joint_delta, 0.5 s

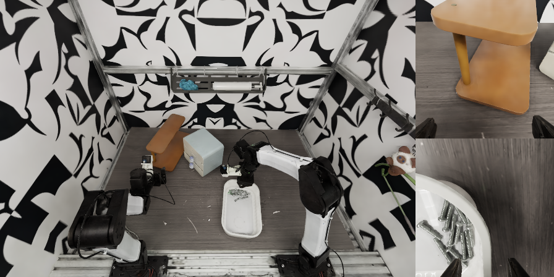R joints 30 112 83 -57 -4 -52, 327 -108 59, 4 9 -100, 99 -14 3, 41. L joints 3 88 20 47 5 1, 381 313 85, 92 -3 -38, -3 -100 1, 88. Camera -120 75 820, 69 -2 -72, -1 -100 2

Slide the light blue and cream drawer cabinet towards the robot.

R500495500500504501495
